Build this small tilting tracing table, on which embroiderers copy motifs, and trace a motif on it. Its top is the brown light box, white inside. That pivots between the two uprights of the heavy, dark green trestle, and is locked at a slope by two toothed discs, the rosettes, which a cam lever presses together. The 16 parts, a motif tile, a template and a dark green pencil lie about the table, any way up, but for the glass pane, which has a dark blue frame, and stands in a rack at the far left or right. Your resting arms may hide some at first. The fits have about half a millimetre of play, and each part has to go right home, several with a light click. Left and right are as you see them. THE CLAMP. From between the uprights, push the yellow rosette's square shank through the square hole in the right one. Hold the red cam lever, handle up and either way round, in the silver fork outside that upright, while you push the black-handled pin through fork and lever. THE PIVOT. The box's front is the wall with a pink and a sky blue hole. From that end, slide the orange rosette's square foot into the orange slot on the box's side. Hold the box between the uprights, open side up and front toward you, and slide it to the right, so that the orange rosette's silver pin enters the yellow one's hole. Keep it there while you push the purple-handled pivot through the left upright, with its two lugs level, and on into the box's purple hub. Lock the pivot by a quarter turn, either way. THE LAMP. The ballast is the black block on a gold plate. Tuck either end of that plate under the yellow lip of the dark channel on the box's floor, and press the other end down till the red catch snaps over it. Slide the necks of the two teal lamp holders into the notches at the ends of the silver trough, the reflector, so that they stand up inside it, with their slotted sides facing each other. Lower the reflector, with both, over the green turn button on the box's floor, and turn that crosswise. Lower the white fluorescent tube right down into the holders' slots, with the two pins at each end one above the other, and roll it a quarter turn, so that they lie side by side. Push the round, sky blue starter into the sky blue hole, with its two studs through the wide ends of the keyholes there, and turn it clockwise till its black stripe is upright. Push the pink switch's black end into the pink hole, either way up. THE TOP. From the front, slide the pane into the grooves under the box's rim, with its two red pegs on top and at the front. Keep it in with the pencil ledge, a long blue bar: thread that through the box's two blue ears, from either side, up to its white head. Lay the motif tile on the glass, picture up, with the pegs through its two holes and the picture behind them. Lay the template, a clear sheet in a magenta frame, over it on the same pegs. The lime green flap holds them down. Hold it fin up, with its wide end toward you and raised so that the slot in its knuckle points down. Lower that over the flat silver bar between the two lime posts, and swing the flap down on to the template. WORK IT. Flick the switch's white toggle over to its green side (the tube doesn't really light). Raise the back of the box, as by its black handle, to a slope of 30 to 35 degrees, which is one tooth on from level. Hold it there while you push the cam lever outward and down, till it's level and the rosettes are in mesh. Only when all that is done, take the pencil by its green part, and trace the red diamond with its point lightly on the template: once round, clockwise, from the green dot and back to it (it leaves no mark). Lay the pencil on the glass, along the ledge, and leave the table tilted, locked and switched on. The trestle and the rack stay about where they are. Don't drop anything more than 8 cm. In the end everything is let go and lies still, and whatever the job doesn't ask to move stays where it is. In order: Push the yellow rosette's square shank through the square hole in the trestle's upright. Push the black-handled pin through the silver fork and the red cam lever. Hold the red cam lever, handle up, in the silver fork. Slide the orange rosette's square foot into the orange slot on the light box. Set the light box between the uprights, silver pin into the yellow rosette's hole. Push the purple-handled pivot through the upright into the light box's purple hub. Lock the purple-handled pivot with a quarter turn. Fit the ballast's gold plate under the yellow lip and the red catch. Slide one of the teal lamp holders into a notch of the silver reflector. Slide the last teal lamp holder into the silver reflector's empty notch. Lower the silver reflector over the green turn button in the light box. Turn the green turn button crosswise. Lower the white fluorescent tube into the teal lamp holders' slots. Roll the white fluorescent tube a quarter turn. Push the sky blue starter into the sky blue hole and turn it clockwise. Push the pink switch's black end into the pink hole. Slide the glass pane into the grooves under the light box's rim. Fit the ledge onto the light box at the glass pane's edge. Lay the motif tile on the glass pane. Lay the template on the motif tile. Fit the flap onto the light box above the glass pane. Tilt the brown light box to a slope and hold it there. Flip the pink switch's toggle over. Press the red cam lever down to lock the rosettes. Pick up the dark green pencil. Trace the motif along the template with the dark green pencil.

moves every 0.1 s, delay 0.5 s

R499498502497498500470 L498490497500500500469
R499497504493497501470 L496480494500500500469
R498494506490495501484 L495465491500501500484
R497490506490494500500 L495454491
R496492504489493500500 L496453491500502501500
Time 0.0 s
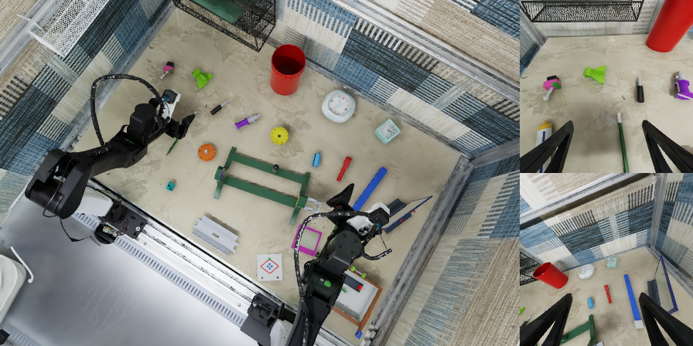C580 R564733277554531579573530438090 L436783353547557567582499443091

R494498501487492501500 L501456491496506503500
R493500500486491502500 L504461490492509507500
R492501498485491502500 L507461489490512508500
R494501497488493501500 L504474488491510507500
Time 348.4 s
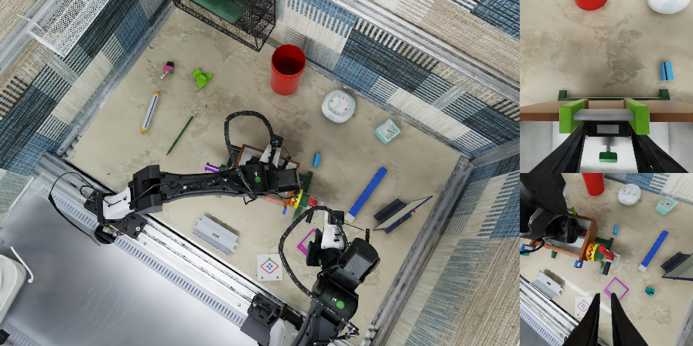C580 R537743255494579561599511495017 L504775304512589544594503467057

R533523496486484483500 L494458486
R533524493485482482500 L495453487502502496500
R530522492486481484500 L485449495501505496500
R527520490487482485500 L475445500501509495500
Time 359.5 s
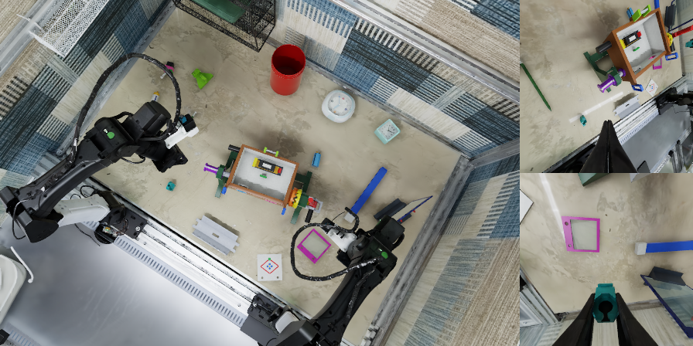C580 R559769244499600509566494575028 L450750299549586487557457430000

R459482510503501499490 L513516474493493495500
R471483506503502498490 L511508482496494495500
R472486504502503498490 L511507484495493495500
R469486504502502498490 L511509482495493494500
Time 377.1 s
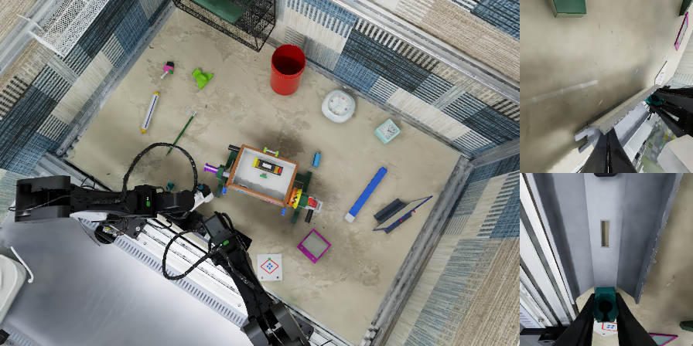C580 R481796242502600500554499584028 L455797258556575464565434462000

R521505477491500490500 L498501500
R522505477490500490500 L498501500
R521505478491500490500 L498501500
R519505478491500491500 L498501500
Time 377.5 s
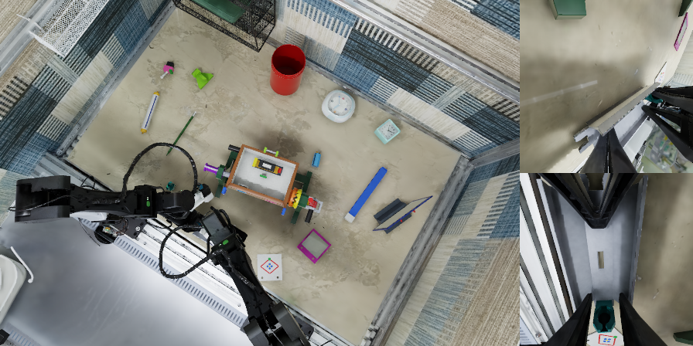C580 R475795247493599508554497584038 L456797258556575464565434462000

R517504480492500492500 L498501500
R514504483493500493500 L498501500
R511504486494500495500 L498502500
R507503490496500497500
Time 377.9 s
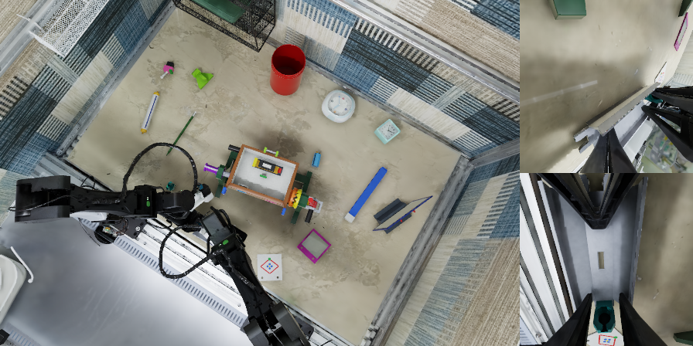C580 R476795247493600507554498584038 L456797258556575464565434462000

R504502494497500498500
R502502494
R502501495
R501501496
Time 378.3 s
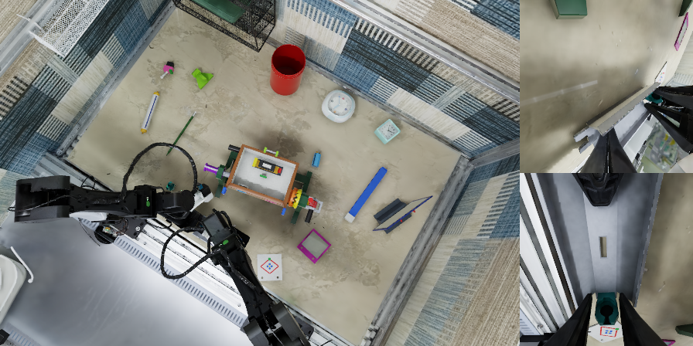C580 R479796244499600504554498584038 L455797258556575464565434462000

hold
R496499504
R496499504
R496499504
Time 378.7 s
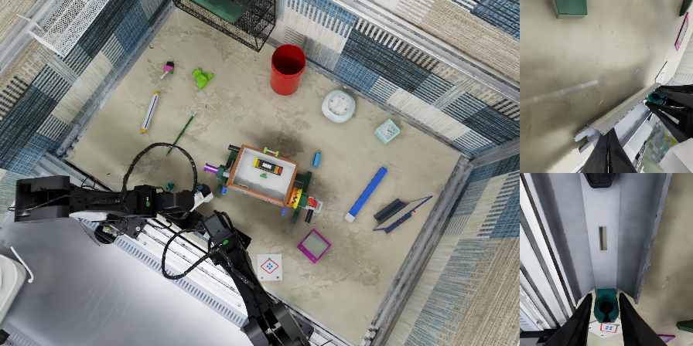C580 R481796243502600501554498584038 L455797258556575464565434462000

R496499504
R496499504
R497499504
R498498503
R499498502
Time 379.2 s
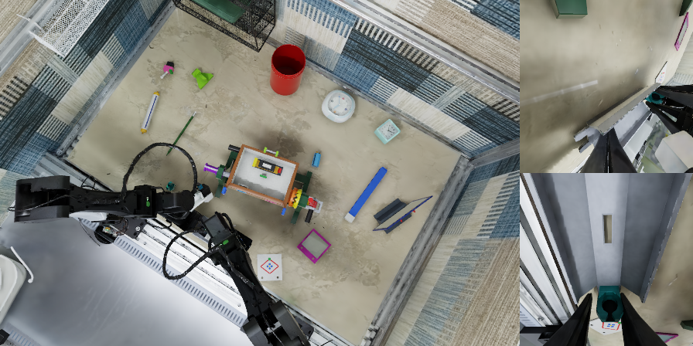C580 R482797241503600499554499584038 L455797258556575464565434462000

R499499502
R499499502
R499490502 L499493500
R499481501 L499484500
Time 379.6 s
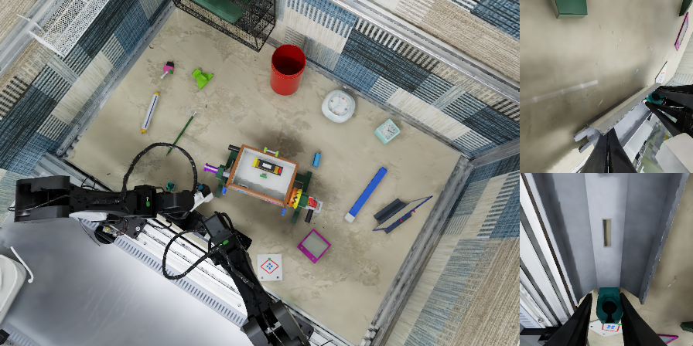C580 R481797242502600500554499584038 L455797258556575464565434462000

R500472502501501501500 L501469501
R502466500 L507454502501499499500
R503473498 L515455501500500495500
R504483496 L525458499499501489500
R505493494 L527467498498501487500
R505496494 L529469498498501485500
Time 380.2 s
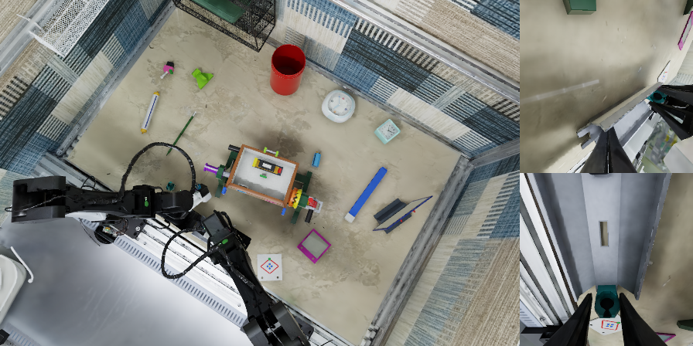C580 R480794243501600500554499584038 L452796258552578465568437462000

R504496496 L534466498498501483500
R503496497 L536465498498501481500
R503496498 L535467498499501482500
R502497499 L529473498499501484500
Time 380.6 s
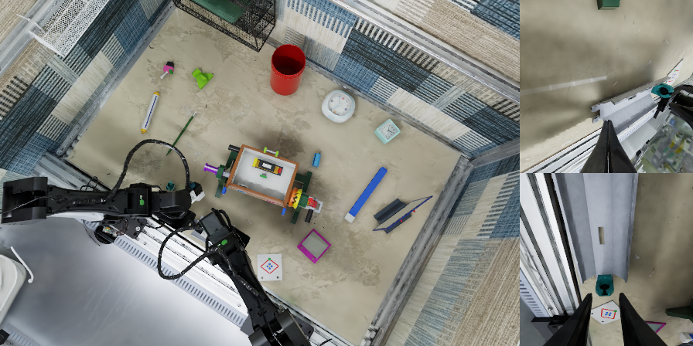C580 R480788243500600501554499584038 L446794259542584467576447462000

L521481498499501488500
L514488498499501492500
L510492498499501494500
L507495499499501496500
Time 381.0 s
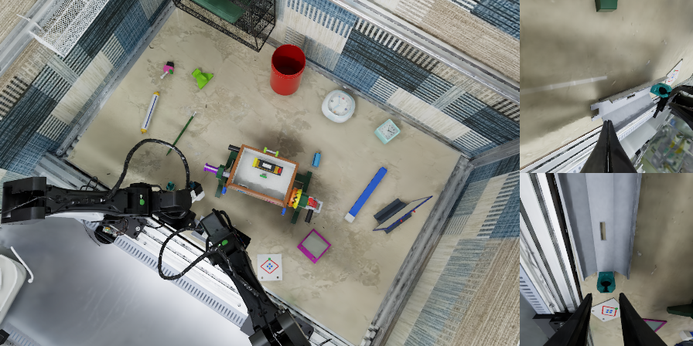C580 R480787243501600501554499584038 L449791259545583467574445462000

L504497499
L501499500
hold
hold
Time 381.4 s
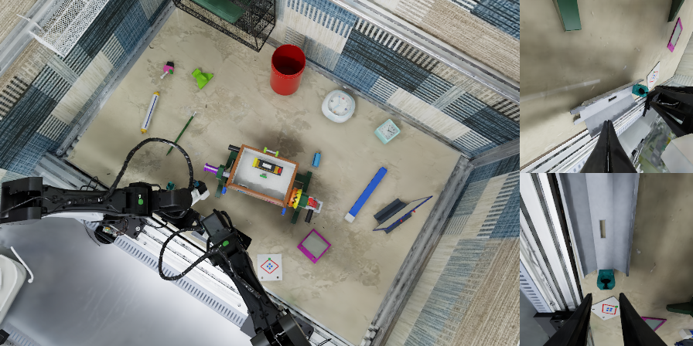C580 R481787243501600501555499584038 L454787259552578466569438462000

hold
hold
hold
hold
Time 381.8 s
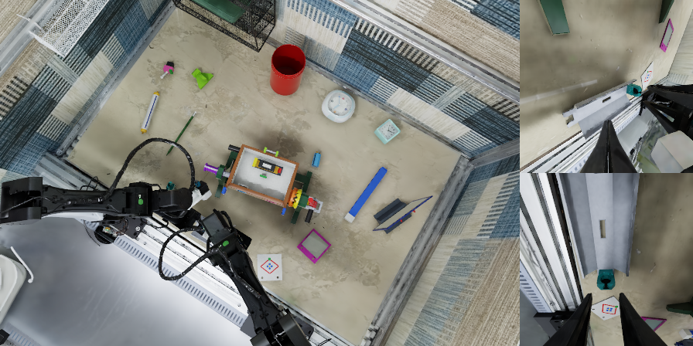C580 R481787243501600501555499584038 L455785259554576465566435462000

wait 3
R505487507501505503500 L500482510503498505529
R511473513502510506500 L500463520506495508529
R518460520504516509500 L497457535510493513519
R520453522506518511500 L485468545513491519500
R521458516505517510500 L467495547512492526500
R521465511503515509500 L456513544509494530500
R517473507502513508500 L455520536507496528500
R517476506502512508500 L454519532505498526500
R517476507504512508500 L455517529503500523500
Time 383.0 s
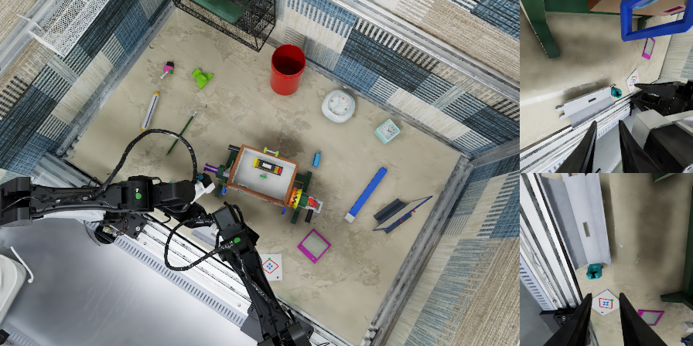C580 R485779248495600505565500576038 L460770264556578471568437461028

R518476508505512508500 L455516529502500522500
R522474509507514508500 L453514527499502524500
R526473510508516509500 L452511525498504527500
R519479508506512507500 L462508517497505522500
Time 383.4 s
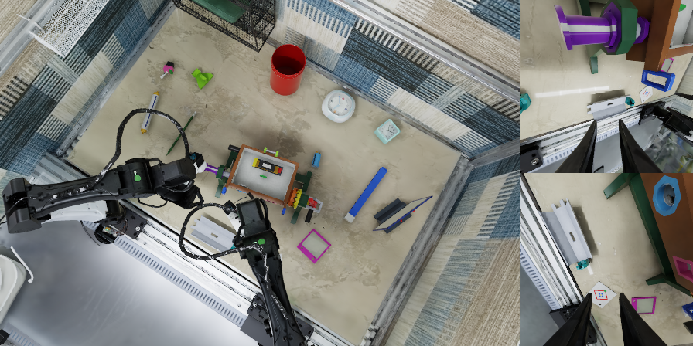C580 R493769253487598512577502563038 L453768278541590482582455463028

R521478508508513507500 L465506512496506523500
R524478508509514507500 L465503510495507524500
R519481507508512506500 L471502508496505521500
R523479507509513505500 L470517503496505520500
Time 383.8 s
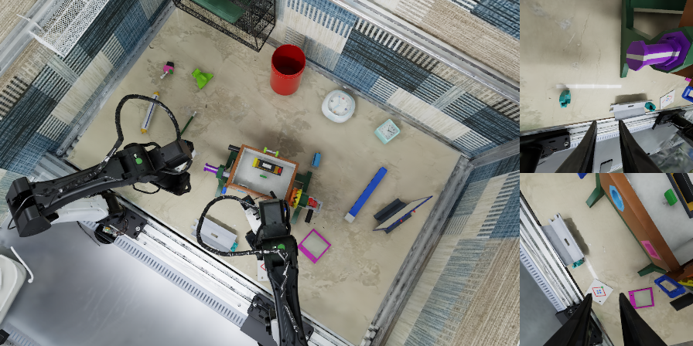C580 R501762255483597519586505550038 L443771288525595483589471465028

R525479507511513505500 L469530497495505519500
R522482507509511505500 L472529496495504517500
R526480506511512504500 L477522497496502513500
R527480506512512504500 L484511499499501508500
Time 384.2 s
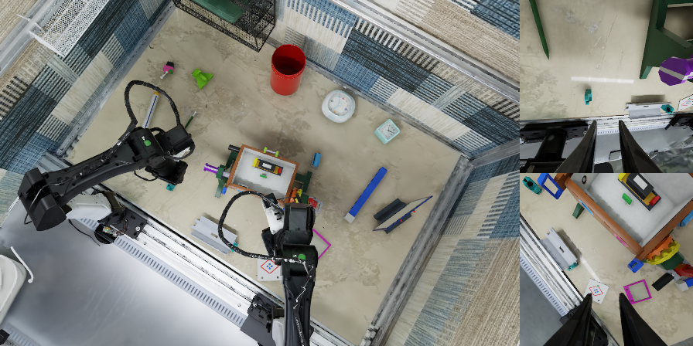C580 R510757256481594528593508536038 L437771294508598480591485461028

R521482507511510503500 L486507499499500507500
R521482506512509501500 L485507498499499507500
R518484506511507501500 L485507497499499507500
R517486506510507501500 L487506497499499507500
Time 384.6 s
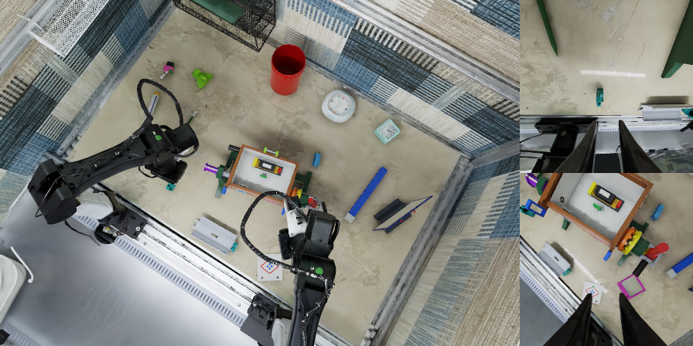C580 R519753256482591537597510521038 L432777295495597476590494457028

R516489505509506500500 L491503498499499505500
R513490505508505500500 L494501498499499504500
R513492504507505500500 L495501498
R509494505506503500500 L497500498
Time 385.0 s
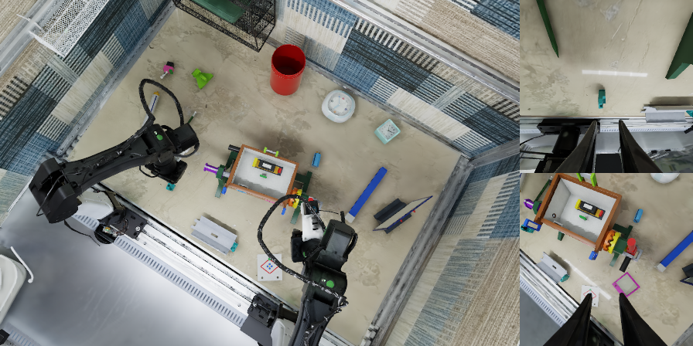C580 R528748255486587548599512508038 L431778295493597477590496456028

R507496505505502500500 L498500498
R507496504505502500500
R508496503505503500500
R509496503505503500500
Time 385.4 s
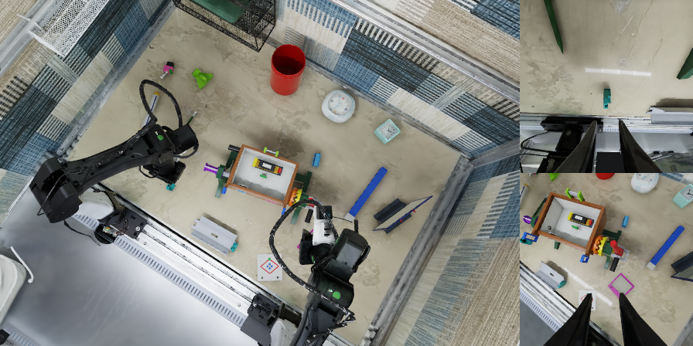C580 R532745255490584553599511501038 L429779295490597477590499456028

R508496504505502500500
R506497505504501500500
R503498506504500499500
R501499506503499499500
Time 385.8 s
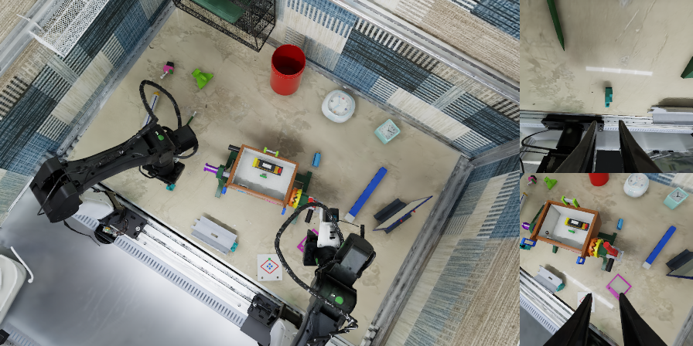C580 R535744254492582556599512497038 L429779294488596476590500457028

R501499506503499499500
R501499506
R501499506
R501499505
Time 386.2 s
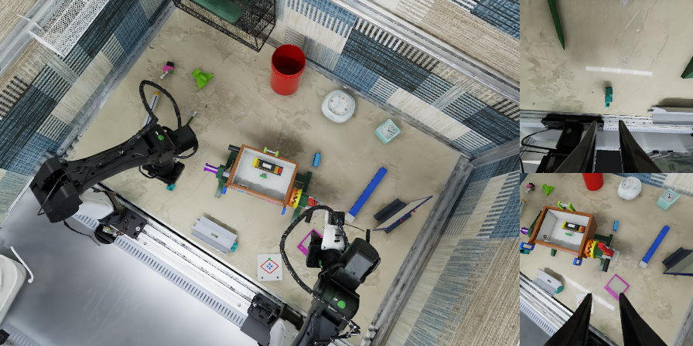C580 R537743254494581558599512494038 L429779294488596476590500457028

R500499504
R500500502
hold
hold
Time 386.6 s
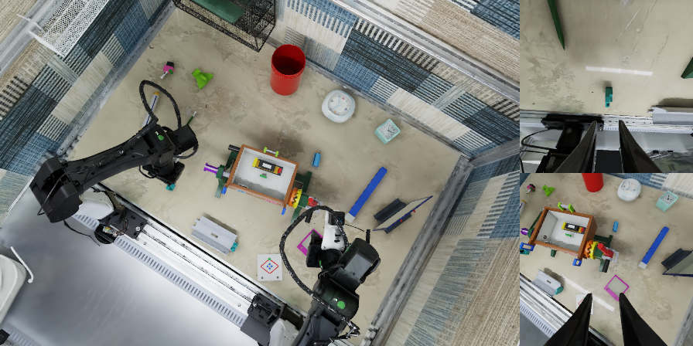C580 R537743254494580559599512494038 L429779294488596476590500457028

hold
hold
hold
hold
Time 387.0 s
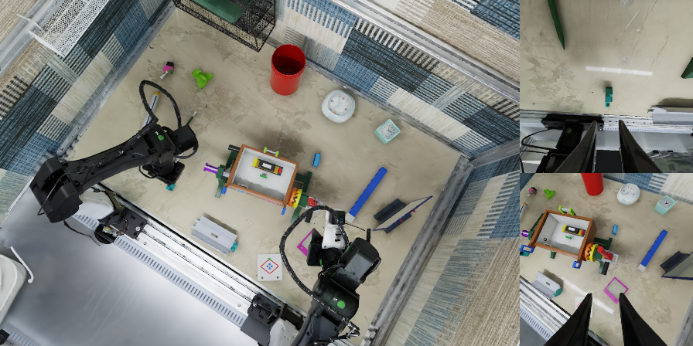C580 R537743255494579561599511495038 L429779294488596476590500457028

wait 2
L499511497
L497519495499501500500
L499519496
L503517499
L506516501502500497500
L505516500502500497500
L506511501501500497500
L507509501501500497500
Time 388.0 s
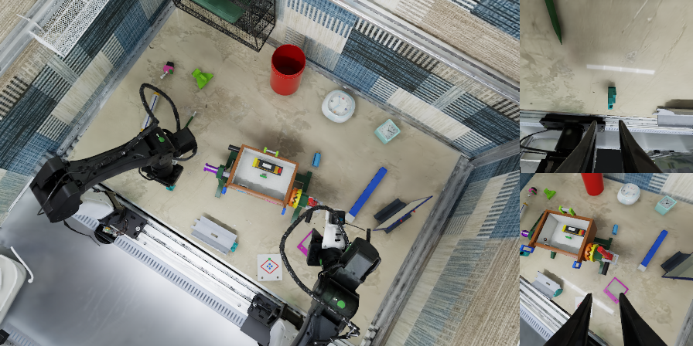C580 R537743255494579561599511495038 L426782293486596474590502457028

L507508501501500497500
L505510500
L504510499
L505510499
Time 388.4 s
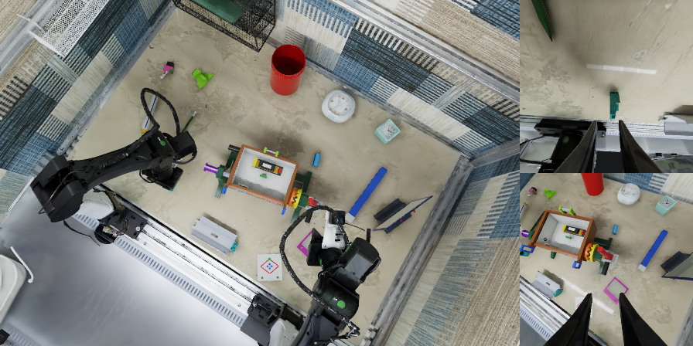C580 R537743255494579561599511495038 L425787292486596474590502457028

L505509499
L506507500
L506504501
L506502501
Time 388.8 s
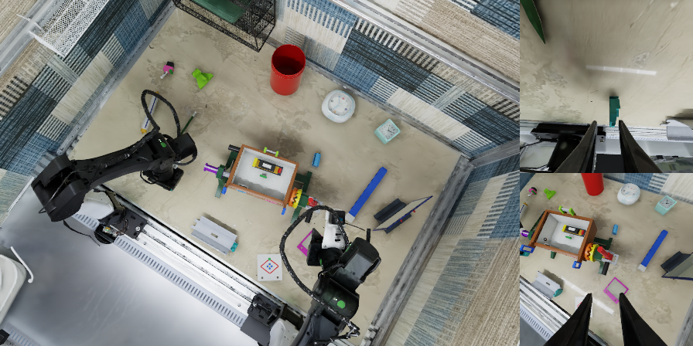C580 R537743255494579561599511495038 L425790292486596475590501457028

L505501500
L505501500
L505501500
L504501500
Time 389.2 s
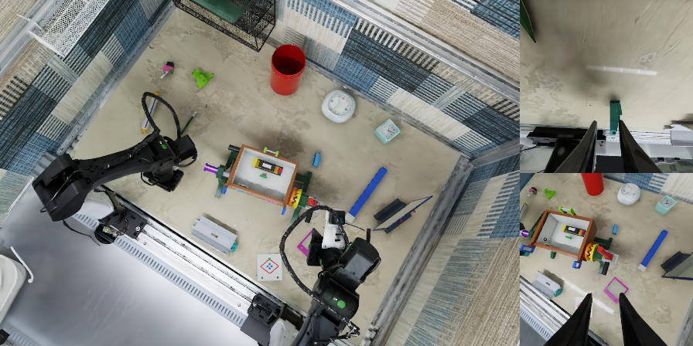C580 R537743255494579561599511495038 L425792291487596475590501457028

L503501500
hold
hold
hold
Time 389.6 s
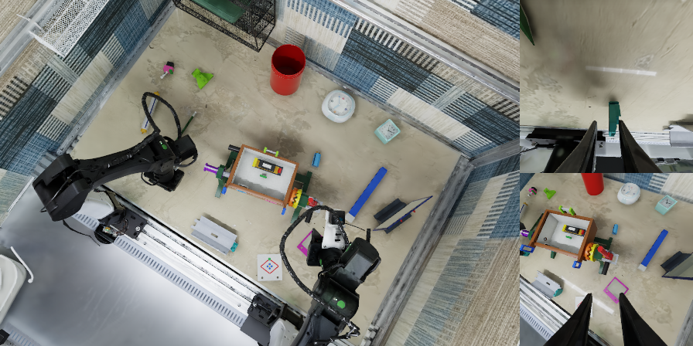C580 R537743255494579560599511495038 L426792291487596475590501457028

hold
L500500500500500500472
L500500500500500500472
L500500500500500500489
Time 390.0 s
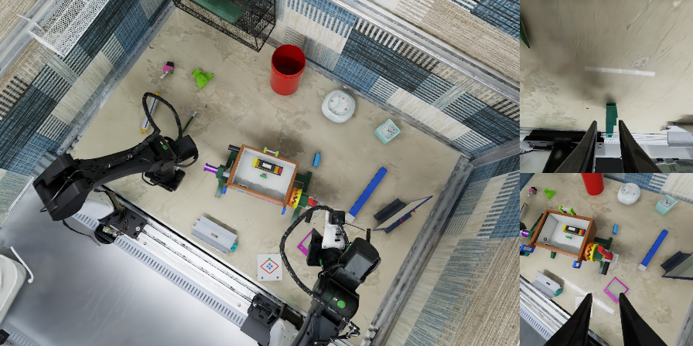C580 R537743255494579560599511495038 L426792291488596475590500457028

L500500500500500500493
L500500500500500500493
L500500500500500500493
hold
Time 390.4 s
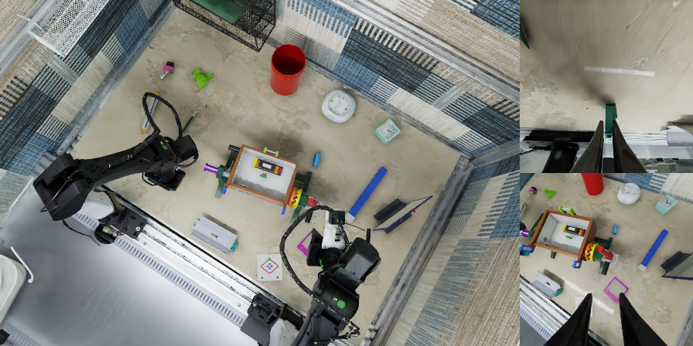C580 R537743255494579560599511495038 L426792291488596475590500457010

L499500500
hold
L500500500
R492498504497501503462 L500491500
R484497507495502506462 L499482500
R473501511491505508485 L504468497
R469503512490508508500 L509456495501501500493
R476504508491510506500 L509458494
R478508506491513505500 L507460486501500500493
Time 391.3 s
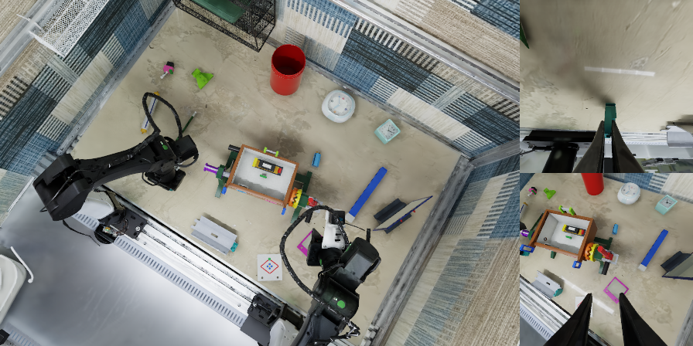C580 R537743255493580560599512495016 L427792291489596475590500457008

R476509506490514504500 L505462480
R469513506489514504500 L508460477
R468516504489515503500 L512464473500499500493
R469518502490516502500 L512470469500499500493
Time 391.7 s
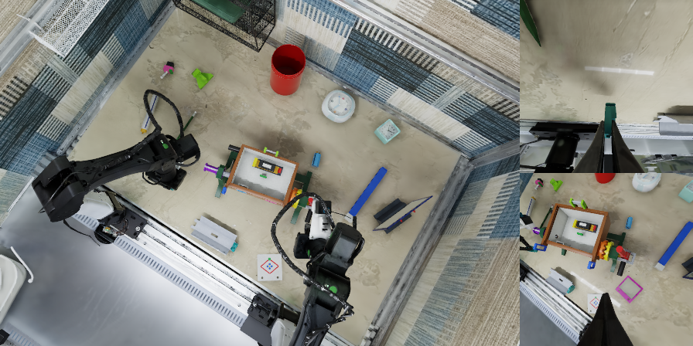C580 R527746258485584552598520496000 L429785291489596476590500456008

R470519501491517501500 L511476465499499500493
R471519500492517499500 L511489466499500500493
R471519500494518498500 L512501468499500500493
R471518499495518497500 L513510469499500500493
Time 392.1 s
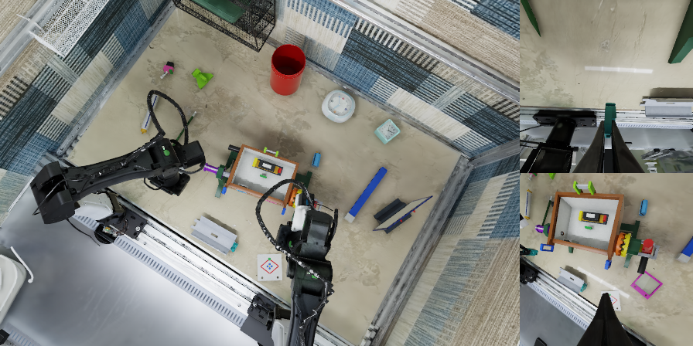C580 R515749260483589543596524487000 L434775286488597477588500453008

R472519497497518496500 L512522477
R473519496499518496500 L509531485499498500493
R473519495500517496500 L507535491
R475520495502517496500 L508523496
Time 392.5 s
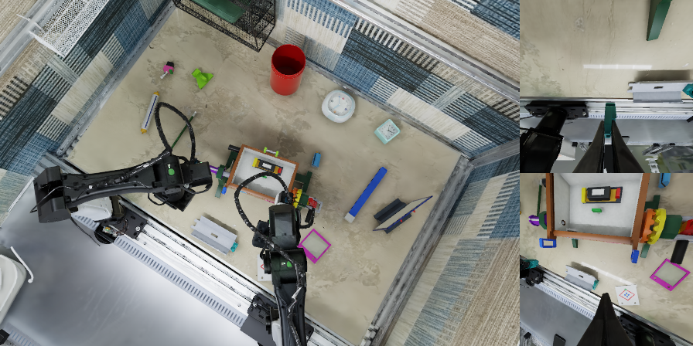C580 R500756258485593532594524476000 L438771273486596477586500449008

R475521495503517496500 L509511499500499496493
R477522494504516495500 L509502500500500496493
R480524494506515496500 L505500500
R484524496507514497500 L503500500
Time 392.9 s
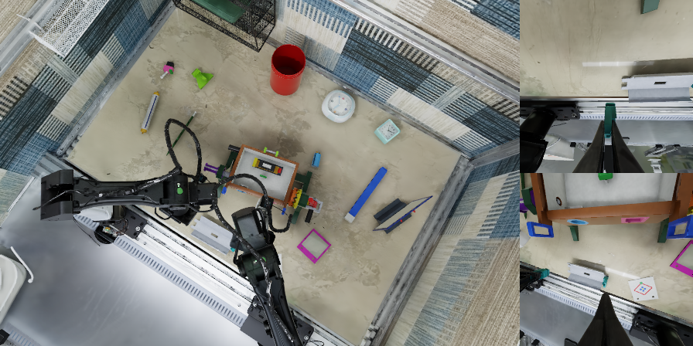C580 R488763254490596527592520466000 L439779266483596476585503448008

R488522498507513497500
R492515503508511498500
R496513506507509498500
R500513506507508498500
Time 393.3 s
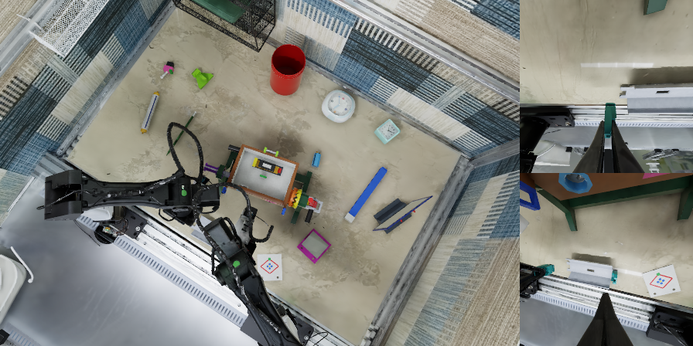C580 R479770249494596526590516459000 L441782266485596477586501449008

R502513506506506498500
R502511505505504498500
R502508506505503498500
R501507506505503498500
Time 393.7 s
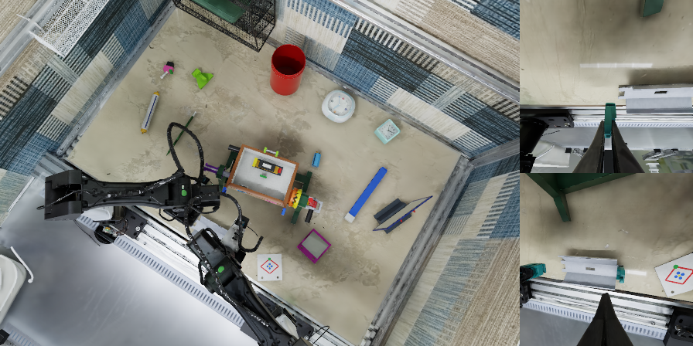C580 R473779245498596528586516452000 L441782266486596476586500449008

R502508505505503497500
R502508504504503497500
R503506505504502497500
R503503505504502497500
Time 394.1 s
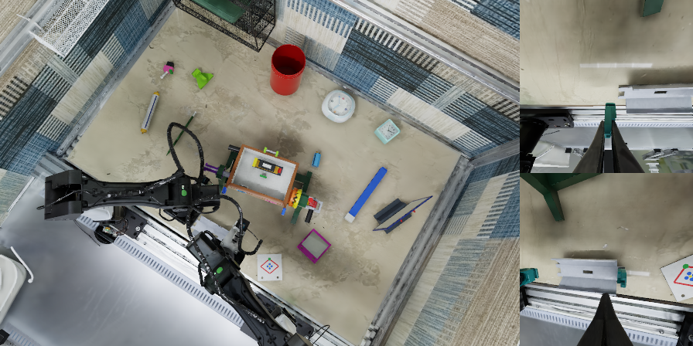C580 R473783245499596529585516450000 L441782266486596476586500449008

R504501505504502497500
R504500505504502497500
R505500504504502497500
R505500504504502497500
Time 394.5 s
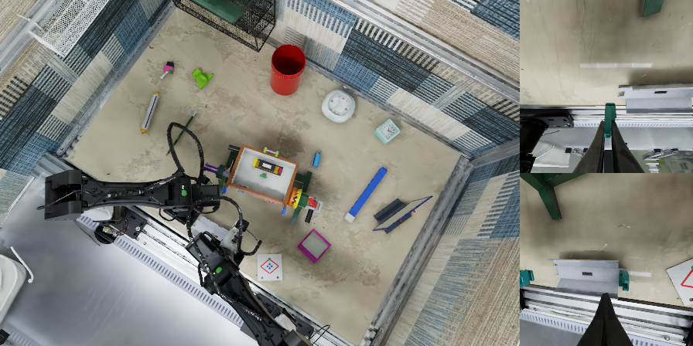C580 R472786245499596530584517449000 L441782266486596476586500449008

R505499503504502496500
R504498503503502497500
R503498503502501498500
R502499502
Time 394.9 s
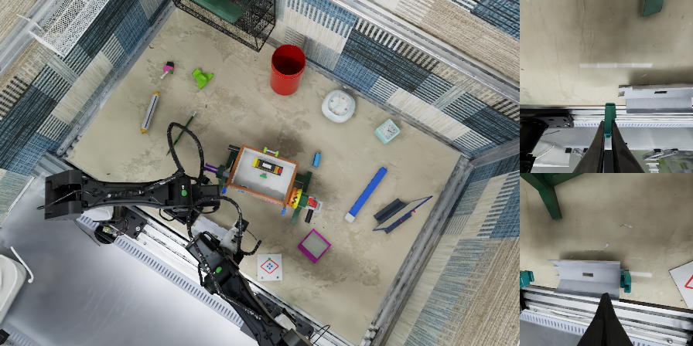C580 R472786246498595530584518449000 L441782266486596476586500449008

hold
hold
hold
hold
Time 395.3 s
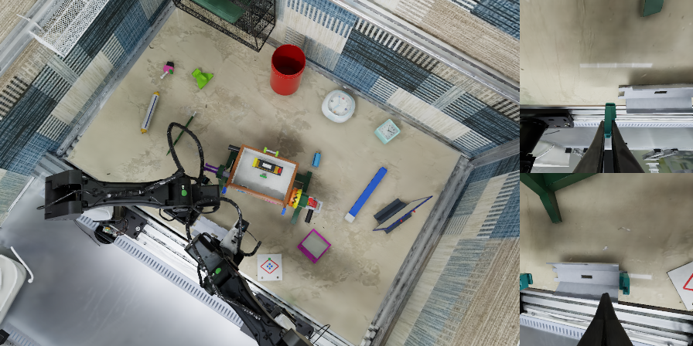C580 R473786246501595533584517449000 L441782266486596476586500449008

hold
hold
hold
hold
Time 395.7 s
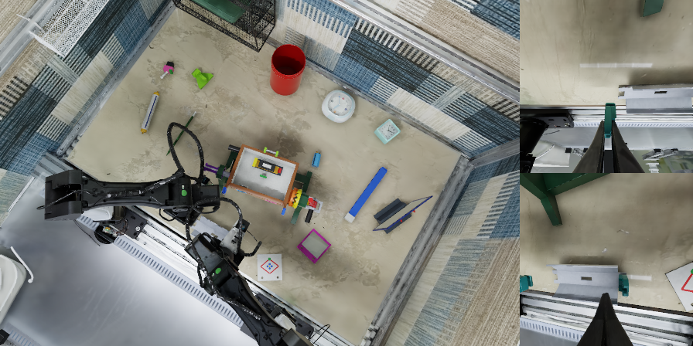C580 R473786246502594533584517449000 L442782266486596476586500449008

R499506502500498500500 L498506499500499500493
R498513503500495500500 L497512498500498500493
R498520503500495500500 L496517497500497500493
R498522502500496500500 L494520497500496501493
R498518503500497501500 L496516497500496501493
R497514504 L498514498500497501493
R498512504 L498512498
R499512502 L497512498
R499510501 L496510498
R499509500 L497510498
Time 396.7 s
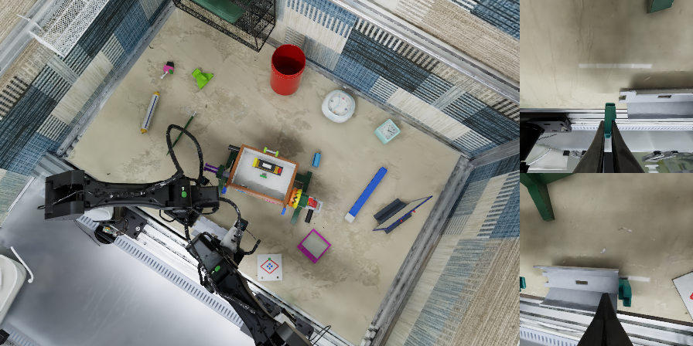C580 R473792247503594533586515451000 L441786266487596476587500450008

R499509500 L497511497
R499509499 L496510497
R500510498 L495508498
R500508498 L495505499
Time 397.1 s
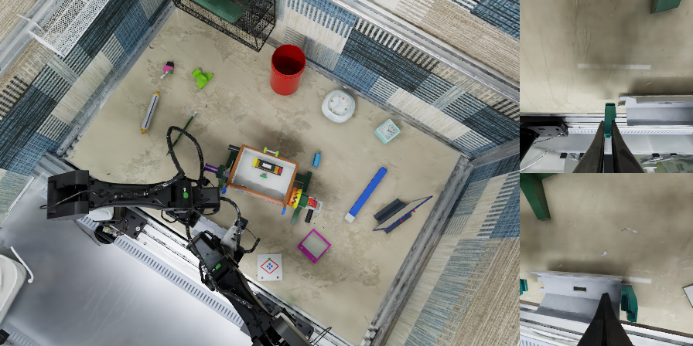C580 R473795248502594534586516451000 L442788265487596476587499451008

R500506498 L495505499
R500504498 L494505499
R500504498 L494505499
R500504497 L495504499
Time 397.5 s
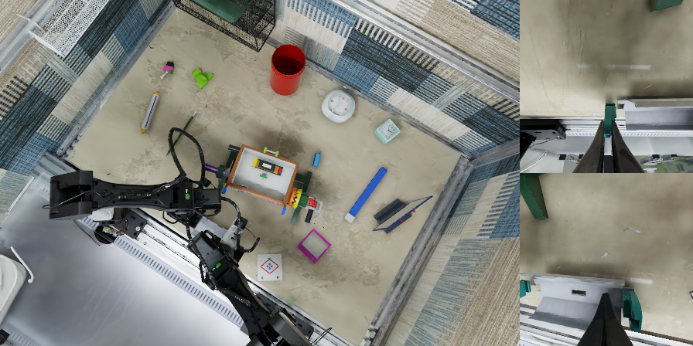C580 R473796248501594534586516452000 L442790265487596476587499451008

R500504497 L497502500
R500502498
R500502498
R500502498
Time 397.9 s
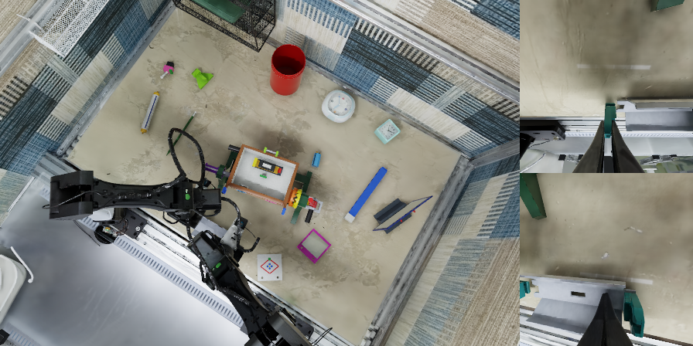C580 R472797249501594535586517452000 L442791265487596476587500451008

R500502498
R500502498
R500502498
R500502498
